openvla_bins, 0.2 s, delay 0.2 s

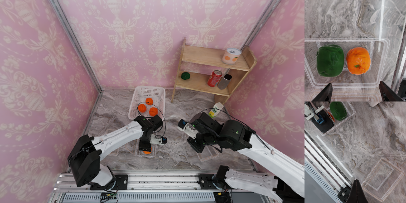R 190 200 570, -27 41 87, 64 -60 48, 0. L -35 257 684, 0 63 78, -7 77 -63, 74. Camera 798, 0 -63 -77

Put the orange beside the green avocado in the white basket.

128 128 128 128 128 128 0 129 138 137 127 128 129 180
